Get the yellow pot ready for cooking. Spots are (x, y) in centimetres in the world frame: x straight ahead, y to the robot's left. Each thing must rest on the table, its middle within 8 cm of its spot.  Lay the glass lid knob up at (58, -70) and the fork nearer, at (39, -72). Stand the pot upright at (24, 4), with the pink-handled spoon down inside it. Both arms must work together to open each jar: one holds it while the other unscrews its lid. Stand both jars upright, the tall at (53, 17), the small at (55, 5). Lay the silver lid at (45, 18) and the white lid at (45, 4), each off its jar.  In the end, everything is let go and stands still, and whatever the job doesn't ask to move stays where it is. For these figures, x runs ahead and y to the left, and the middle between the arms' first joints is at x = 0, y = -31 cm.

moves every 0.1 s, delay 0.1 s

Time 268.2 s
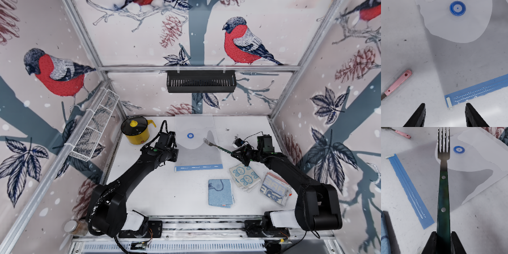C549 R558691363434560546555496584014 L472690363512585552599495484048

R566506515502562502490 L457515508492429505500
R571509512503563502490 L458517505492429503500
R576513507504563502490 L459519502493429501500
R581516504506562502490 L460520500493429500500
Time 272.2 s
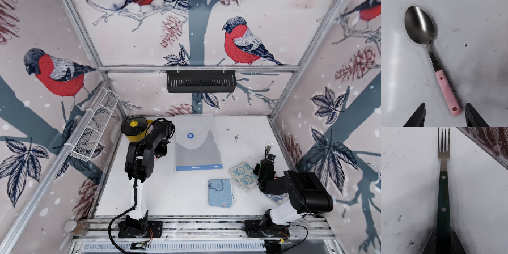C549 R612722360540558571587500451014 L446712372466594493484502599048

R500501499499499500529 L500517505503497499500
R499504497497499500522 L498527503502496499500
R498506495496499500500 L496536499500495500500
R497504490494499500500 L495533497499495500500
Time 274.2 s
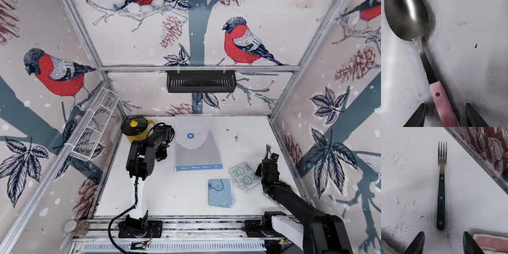C549 R608707352539561569588498452042 L445723372466594492480501598048

R501496503 L500502499
R500498502 L500502499
R500498502 L500502499
L500502499
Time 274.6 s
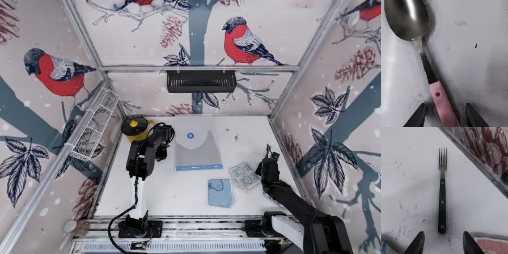C549 R608705353540559570587499451042 L445723372466594492480501598048

L500502499
L500502499
L500502499500500499460
L500502499500500499460
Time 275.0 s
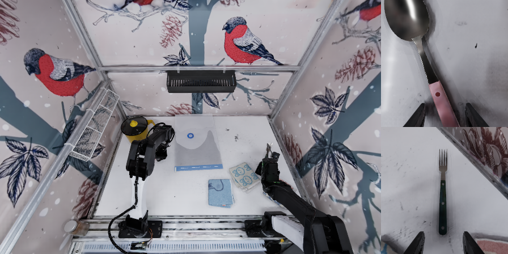C549 R608705353540558571587499451042 L445723372466594492480501598038

L500502500500500499473
L501502500500500499486
L501502500500500499487
L501502500500500499487
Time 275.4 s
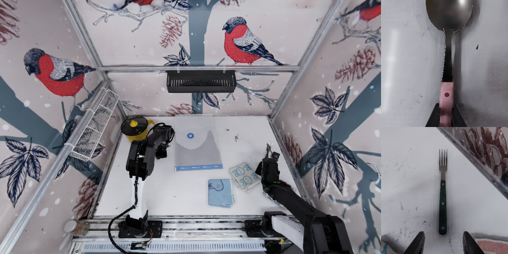C549 R608705353540558571587499451042 L445723372466594492479501598015

L501502500
L501502500
L501502500
L501502500
L501502500
L501502500
L501502500
L501502500
L500494498
L500486496
L495475494502503499490
L491463492505506499490
L473461475505516499490
L458462464506525499490
L445470453505533499490
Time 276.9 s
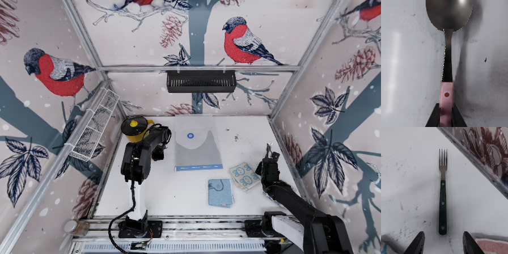C549 R608705353540558571587499451042 L440719364467594493484502599015

L440476455505539500490
L441481460506543500490
L444482464506546501490
L447484469507546502490
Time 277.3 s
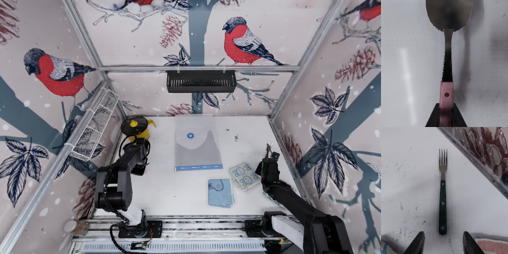C549 R608705353540558571587499451042 L419715342470595501511503599015

L448485472507546503490
L451492474506543505490
L453496475505541506490
L463502483504536507490
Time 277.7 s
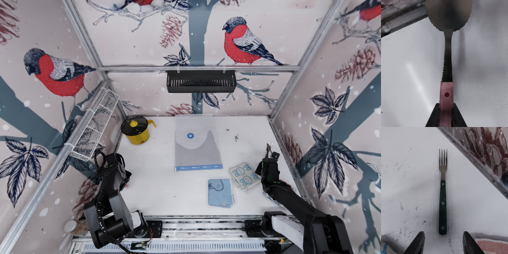C549 R608705353540558571587499451042 L402715324475596511539500592015

L469503491505531508490
L480505504506525508490
L487507511506518507490
L492506515505513506490
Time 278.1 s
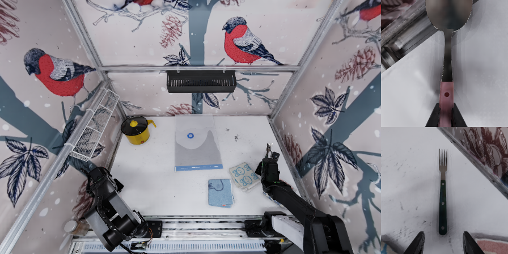C549 R608705353540558571587499451042 L395720316478596515558501582015

L493505514505509505490
L491498514506506506490
L493496512505505505490
L495496509504504504490
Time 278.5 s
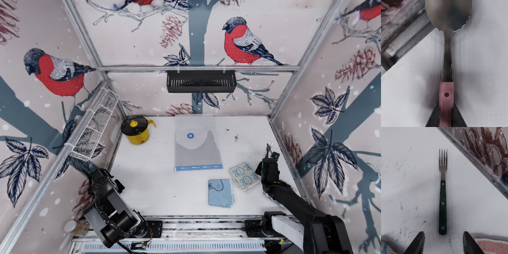C549 R608705353540558571587499451042 L395723317477596517563501578015

L496496508503503503490
L496496508503503503490
L497496508503503503490
L497496507503503503490
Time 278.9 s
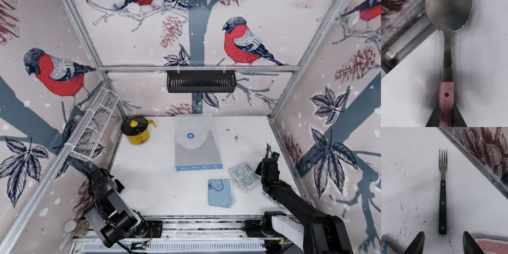C549 R608705353540558571587499451042 L394723317476595518563501577015

L498496506502502502490
L498496504
L498497503
L498497503
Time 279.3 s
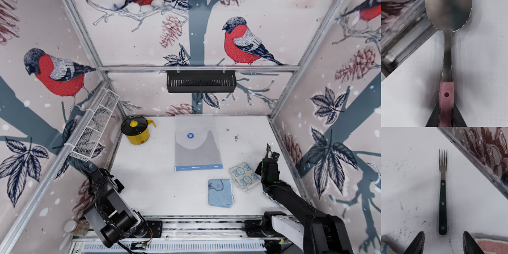C549 R608705353540558571587499451042 L394723318476595520564501577015

L498497503
L498497502
L498497502
L498497502
L498497502
L498497502
L498497502
L498497502
L499498501
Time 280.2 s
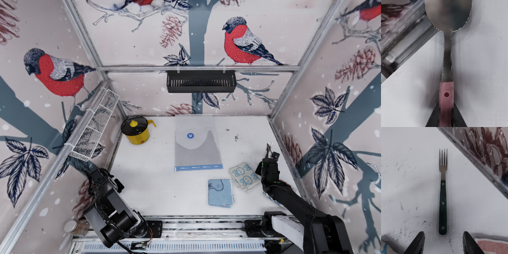C549 R608705353540558571587499451042 L394723318475595520564501576015

hold
hold
hold
L500500499500500500528
L500500499500500500528
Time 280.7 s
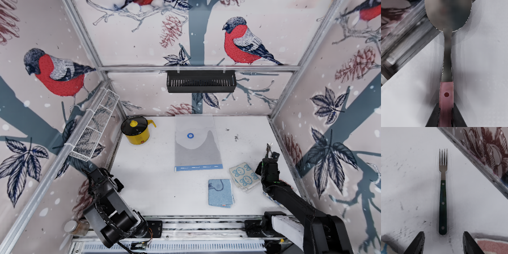C549 R608705353540558571587499451042 L393722319475595521565501576017

L500501499500500500522
hold
hold
hold
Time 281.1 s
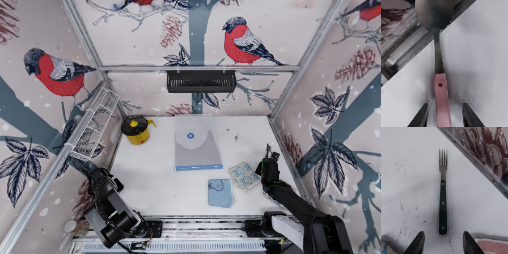C549 R608705353540558571587499451042 L393722319475594521565500576041

L503502497499500499500
L505503495498500498500
L506496494498500498500
L508488492497500498500
L507473501500500501500
L504461511503500505500
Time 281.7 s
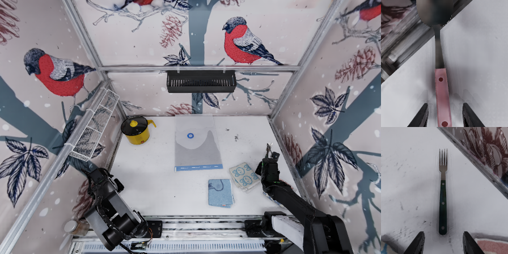C549 R608705353540558571587499451042 L394720318475595521565500576041

L515464533508501507500
L526473548510500508500
L537483561512499507500
L535483568515496508500
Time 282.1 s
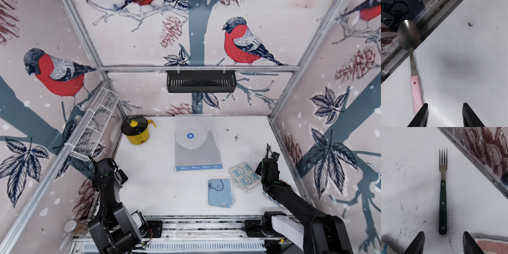C549 R608705353540558571587499451042 L402709331470590532572499570041

L531480575518494509500
L528478579520493509500
L527479582521493509500
L526481583521493509500
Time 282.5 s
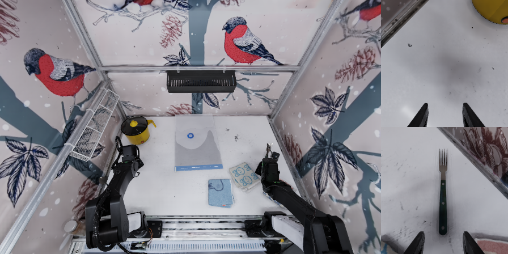C549 R608705353540558571587499451042 L417705354467583545576494565041

L524485584520494509500
L523487585520494509500
L521491586518495509500
L521494586517496508500
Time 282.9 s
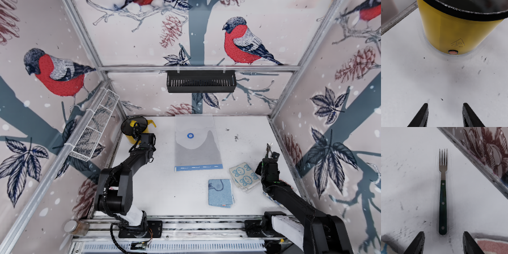C549 R608705353540558571587499451042 L428703380462572558577490563041

L520496580516497508500
L518498574514498508500
L515499560512498507500
L512500551510498506500
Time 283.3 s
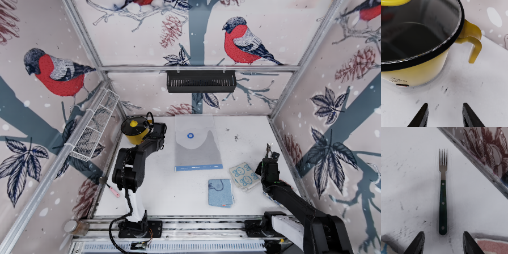C549 R608705353540558571587499451042 L436703406459561568579486560041

L506501534507498506500
L503502524504498505500
L500504512502498504500
L498504507501498504500
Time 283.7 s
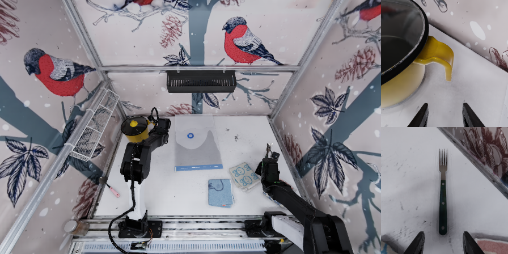C549 R608705353540558571587499451042 L439702417458555572579484559041

L498506503500498504500
L498507503500498503500
L498507503500498503500
L499507503500499503500
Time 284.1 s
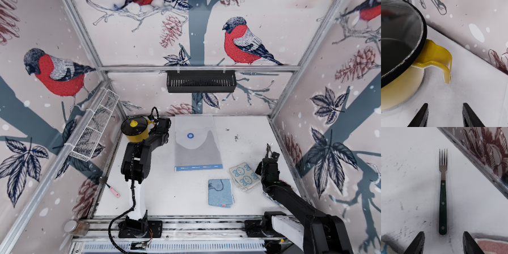C549 R608705353540558571587499451042 L439702418457554572579484559041

L499506502
L499503501
hold
hold
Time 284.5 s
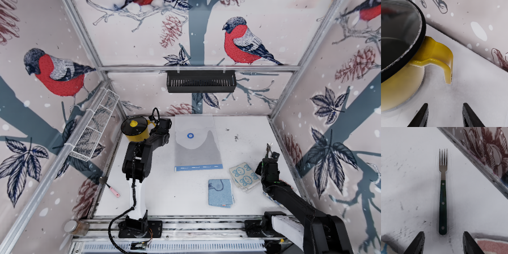C549 R608705353540558571587499451042 L439704418456554572579486560041

hold
hold
hold
L500503506500497499500
L499506512500493499500
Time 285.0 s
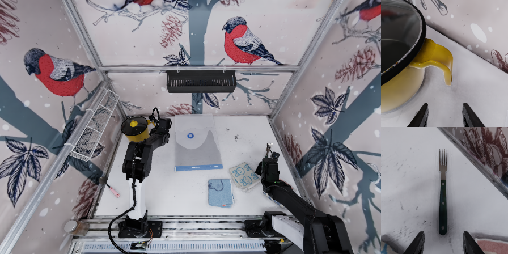C549 R608705353540558571587499451042 L439703419455553572579486560041

L492514522499493499500
L485524524498494499500
L478531523496496499500
L473532522496497500500
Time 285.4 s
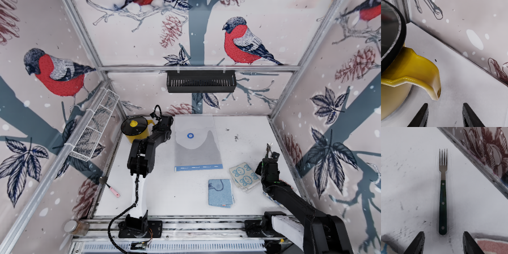C549 R608705353540558571587499451042 L439706428452551572577484562041

L473524516496497499500
L479516513
L489509506
L497506502
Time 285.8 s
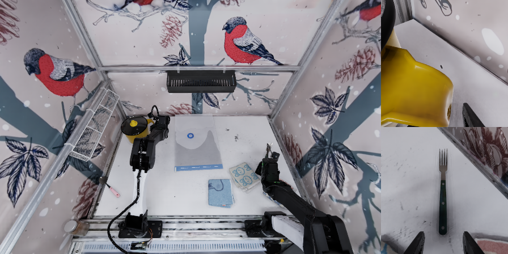C549 R608705353540558571587499451042 L432713433449551569574485566041

L499506499497502499500
L499506499498502499500
L499506499498502499500
L499506499498502499500
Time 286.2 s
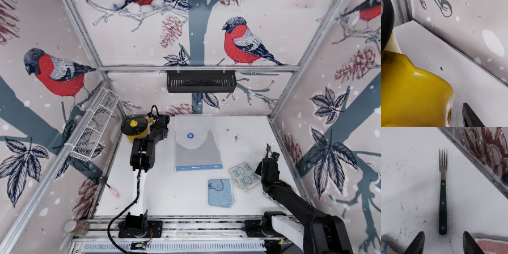C549 R608705353540558571587499451042 L431713434449551569574486566041

L500506499498502499500
L500506499
L499505499
L499504498
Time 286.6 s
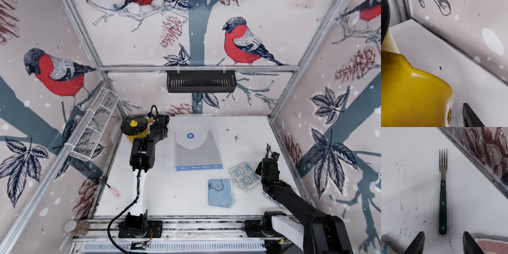C549 R608705353540558571587499451042 L431713434450552569575486565041

L499504498
L499503498
L499503498
L499503498
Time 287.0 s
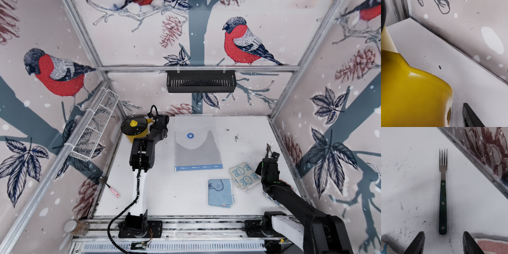C549 R608705353540558571587499451042 L431713434451553569575485564041

L499502498
hold
hold
hold
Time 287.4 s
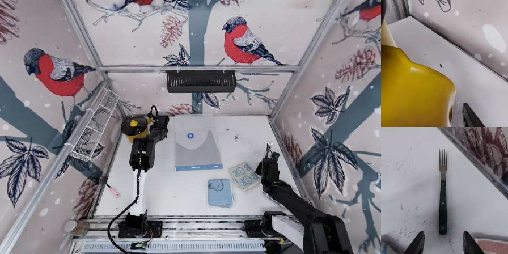C549 R608705353540558571587499451042 L431714434451553569575486564041

L499499500500499500460
L499499500500499500460
L500499501500499500478
L500498499499500502478
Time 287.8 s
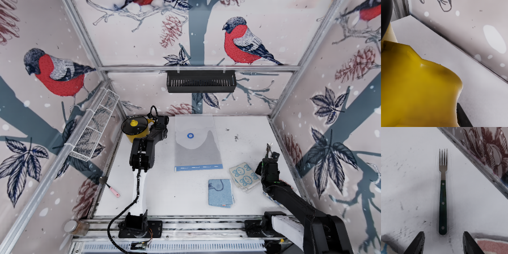C549 R608705353540558571587499451042 L431714434451553569575484565023

L500498499499500502478
hold
L499498499
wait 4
L499499499
L499499499
L499499499
L498499499
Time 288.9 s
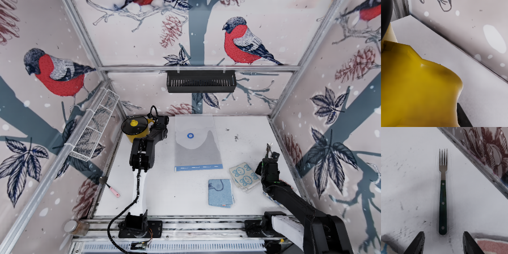C549 R608705353540558571587499451042 L431715434451553569575484565023

L498498499
L498498499
L499498500
L499498500
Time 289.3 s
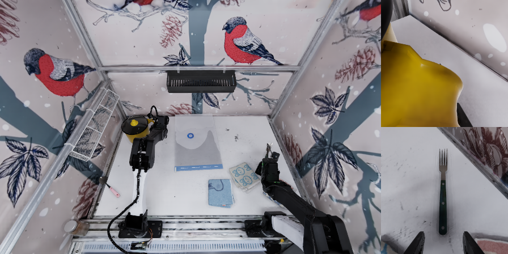C549 R608705353540558571587499451042 L431715434451554569575485564023

L499498500
L498498500
L499498500
L499494498
L501490497
L503487490
L506484483502500500490
L508484472
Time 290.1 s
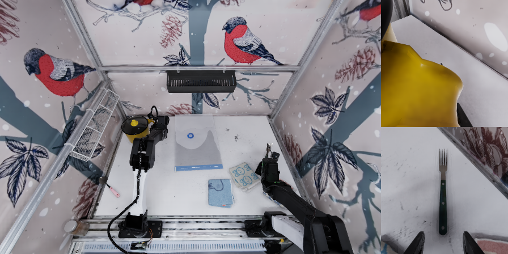C549 R608705353540558571587499451042 L431715433451554568575487565023

L510483466
L514482463504501499490
L517482463505501498490
L518482462506502497490
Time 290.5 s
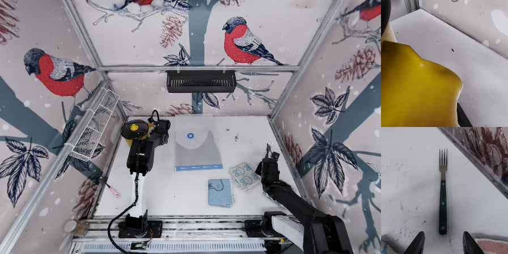C549 R608705353540558571587499451042 L434715421450555567576491565023

L519481462507502497490
L516481472508501496490
L516481473508501496490
L516482471508501496490
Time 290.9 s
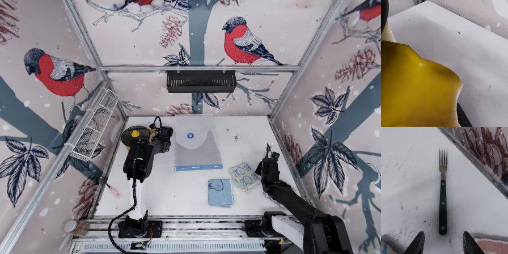C549 R608705353540558571587499451042 L438715409451556567577493563023

L515482474508501496490
L516482471507501496490
L516483469508501496490
L514483472508500496490
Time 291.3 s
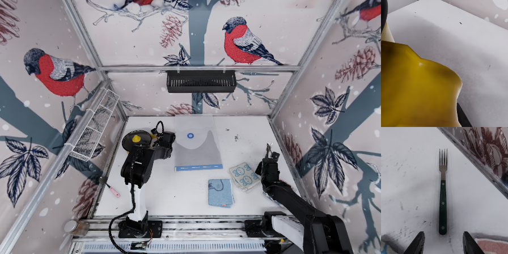C549 R608705353540558571587499451042 L442715398452556567578493562022

L514483470508500496490
L514484469508500496490
L512484472507500496490
L513484470507499496490
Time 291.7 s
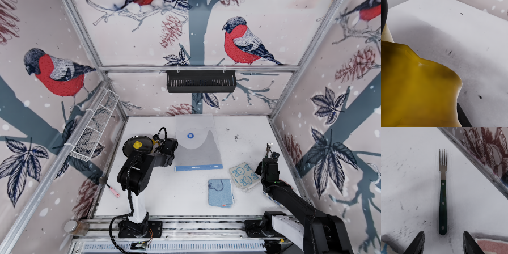C549 R608705353540558571587499451042 L447715387454556569580493560022

L513485468507499497490
L510486470507499497490
L510486467506499498490
L509487466507498498490
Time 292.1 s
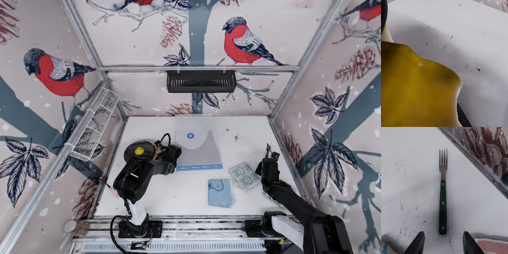C549 R608705353540558571587499451042 L452715376456556570581492558022

L507487470506498498490
L508488467506498498490
L508488466506497498490
L505489471506497498490
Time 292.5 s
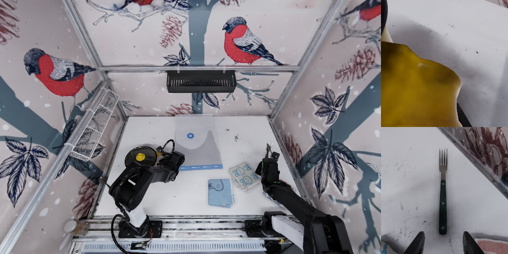C549 R608705353540558571587499451042 L456715366458557571583492555022

L503491473506497499490
L501493476506496499490
L500494477506496500490
L500495478505497500490
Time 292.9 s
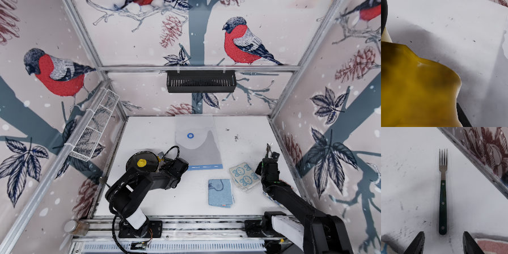C549 R608705353540558571587499451042 L460715358460556573583489554022

L498496481504497499490
L497497483504497499490
L497498485503497499490
L496499485502498500490
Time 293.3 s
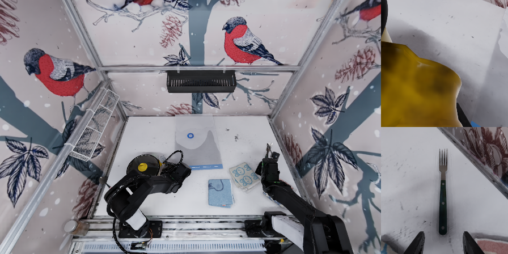C549 R608705353540558571587499451042 L462714354460554574583487554022

L495499488
L496500488
L497501487
L497502486501499500490
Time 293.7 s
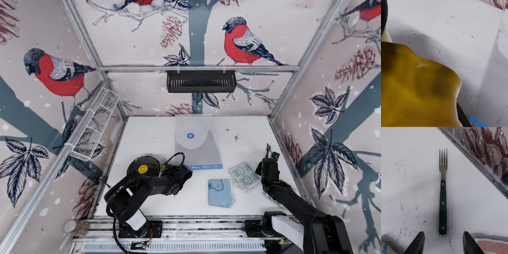C549 R608705353540558571587499451042 L463714352460553575582485555022

L496502488
L494501490
L494501492
L494502492
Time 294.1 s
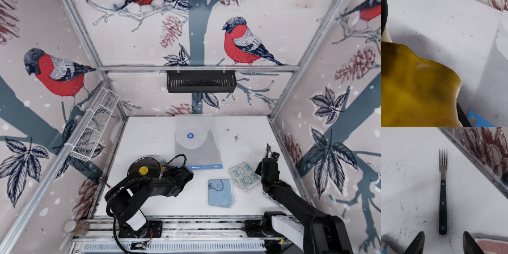C549 R608705353540558571587499451042 L464714351460552575582484555022

L494502492
L494502492
L494502493
L495502496
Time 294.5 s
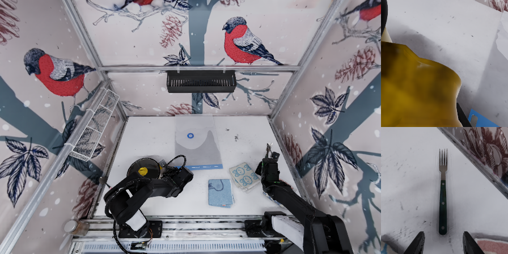C549 R608705353540558571587499451042 L463714350460552576582484555022

L497502497
L498502498
L499502499
L499502499
